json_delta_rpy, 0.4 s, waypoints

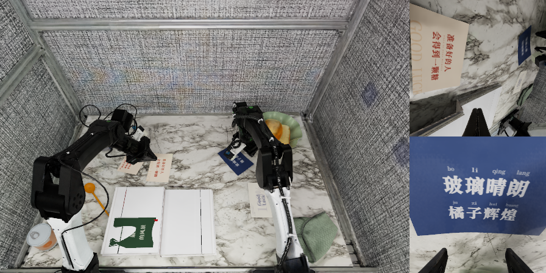R 508 -236 30, 8 -14 -99, 79 61 -2, 67. L 401 145 125, 10 -60 -79, 15 -78 61, 0. Camera -124 -53 888, 64 0 -77, 0 -100 0

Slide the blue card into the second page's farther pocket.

{"right": {"position": {"x": 2.9, "y": 2.5, "z": -13.0}, "rotation": {"roll": 0.4, "pitch": -1.0, "yaw": -0.4}}, "left": {"position": {"x": -0.2, "y": 0.1, "z": -0.2}, "rotation": {"roll": 0.0, "pitch": -0.2, "yaw": -0.2}}}
